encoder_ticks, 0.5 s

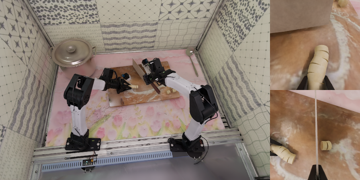R joints 30 101 73 -23 0 -2, 403 -69 120, 54 32 -78, 52 -85 1, 3. L joints -18 117 59 8 49 39, 380 46 34, 18 -86 -48, -97 -22 4, 23. Camera -185 20 944, 51 -1 -86, 1 -100 2
2387,3193,2882,1781,2045,2024,3,1842,3378,2722,2142,2604,2493,23

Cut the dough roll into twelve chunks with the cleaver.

2381,3198,2864,1806,2049,2028,0,1842,3378,2722,2142,2604,2493,22
